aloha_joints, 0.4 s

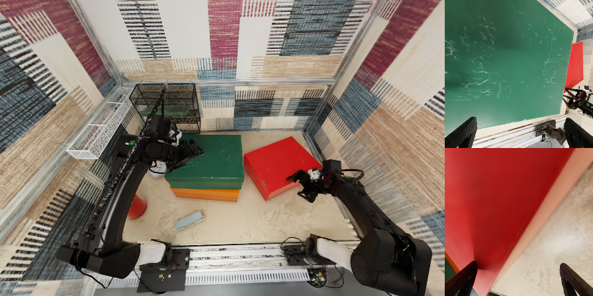R joints -16 71 46 -46 -30 32, 267 -294 104, 39 40 -83, -57 -60 -56, 92. L joints -14 82 102 -77 21 -33, 301 172 320, 40 -47 -79, 12 -83 55, 93. Camera -42 57 796, 63 -1 -78, -3 -100 -1
[-0.241, 1.426, 1.776, -1.339, 0.367, -0.581, 1.00, -0.273, 1.241, 0.803, -0.804, -0.525, 0.566, 0.99]

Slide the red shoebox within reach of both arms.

[-0.518, 1.365, 1.705, -1.237, 0.107, -0.890, 1.00, -0.285, 1.205, 0.755, -0.877, -0.499, 0.541, 0.99]
